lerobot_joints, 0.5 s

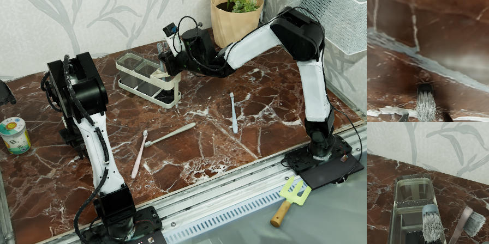R joints 38 109 63 28 14 4, 450 -4 164, 87 37 -31, 39 -92 1, 7. L joints 3 112 70 -58 -1 -6, 297 312 14, -19 -3 -98, 15 -99 0, 29. Camera -590 402 968, 65 -30 -70, -42 -91 0
{"right_j1.pos": 38.1, "right_j2.pos": 109.1, "right_j3.pos": 62.8, "right_j4.pos": 27.5, "right_j5.pos": 14.4, "right_j6.pos": 4.2, "right_grip.pos": 7, "left_j1.pos": 3.0, "left_j2.pos": 112.5, "left_j3.pos": 70.5, "left_j4.pos": -58.2, "left_j5.pos": -0.6, "left_j6.pos": -6.3, "left_grip.pos": 31}

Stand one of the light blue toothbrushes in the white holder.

{"right_j1.pos": 38.4, "right_j2.pos": 110.8, "right_j3.pos": 61.8, "right_j4.pos": 29.0, "right_j5.pos": 14.6, "right_j6.pos": 4.1, "right_grip.pos": 0, "left_j1.pos": 2.9, "left_j2.pos": 113.1, "left_j3.pos": 70.0, "left_j4.pos": -59.4, "left_j5.pos": -0.5, "left_j6.pos": -6.9, "left_grip.pos": 32}
